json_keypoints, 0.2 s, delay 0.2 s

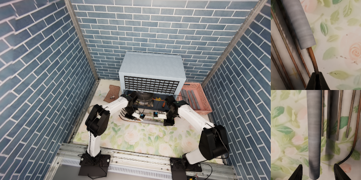R 262 -184 109, -1 18 -98, 100 -10 -2, 51. L 289 49 78, -18 -32 -93, -89 46 1, 5. Camera -92 29 906, 64 3 -77, 4 -100 0
{"right": {"points": [263.1, -206.4, 226.6, 227.0, -180.9, 109.5, 298.0, -187.8, 107.8]}, "left": {"points": [310.9, 87.5, 189.0, 278.1, 54.6, 77.6, 300.5, 42.8, 77.4]}}

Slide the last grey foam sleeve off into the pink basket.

{"right": {"points": [258.4, -200.6, 202.3, 223.9, -174.3, 84.7, 296.0, -182.4, 84.1]}, "left": {"points": [310.9, 87.5, 189.0, 280.4, 53.3, 77.6, 298.1, 44.1, 77.4]}}
